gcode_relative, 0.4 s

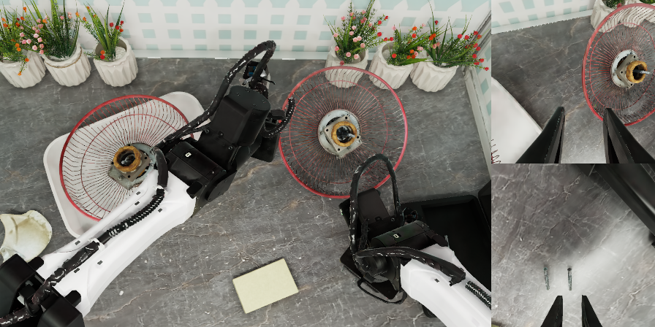R 244 -242 55, 12 -13 -98, -66 -75 1, 18. L 475 -51 201, 71 -37 -60, -39 -92 12, 32. Camera 72 1 867, 43 -3 -90, -2 -100 2

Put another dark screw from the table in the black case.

T1 G91 G1 X-0.5 Y-0.2 Z-24.8 A0.0 B0.0 C0.0 S17.6
T2 G91 G1 X0.0 Y0.0 Z0.0 A0.0 B0.0 C0.0 S33.0
